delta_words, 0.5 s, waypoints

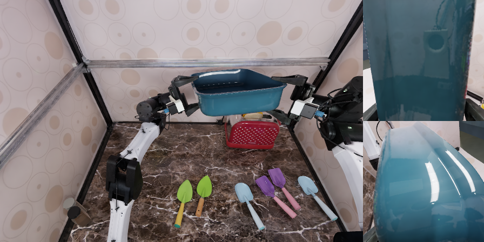R 253 326 421, -93 -6 36, 20 -91 36, 83. L 50 375 505, 93 -37 -7, 33 88 -33, 87. Camera 847, -2 72 70, 100 2 0

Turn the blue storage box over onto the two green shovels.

R left 4 down 5 near 1 tipnear 4 cw 1 tipleft 1 close 33 L left 3 down 10 near 3 tipnear 3 cw 1 close 37
